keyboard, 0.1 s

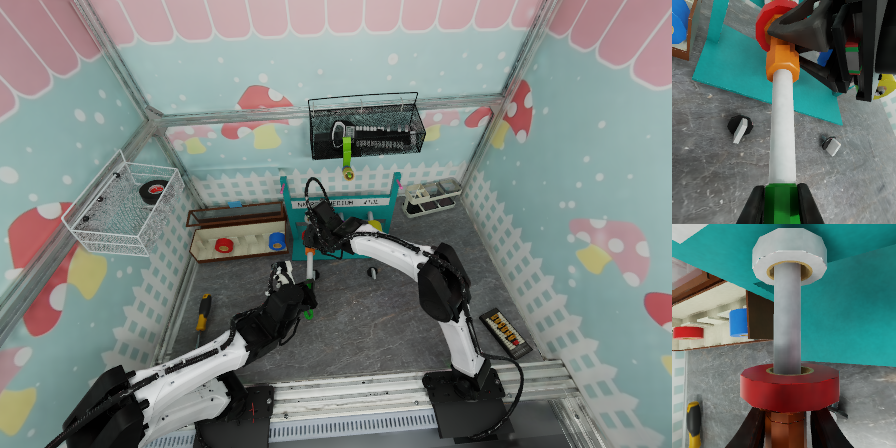R -91 695 507, -46 75 47, 86 51 3, 30. L -91 701 354, 29 48 83, 84 -54 2, 21. Camera 852, -1 77 64, 100 1 0

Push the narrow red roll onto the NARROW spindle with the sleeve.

R> r5 s8 j1 z40 L> x21
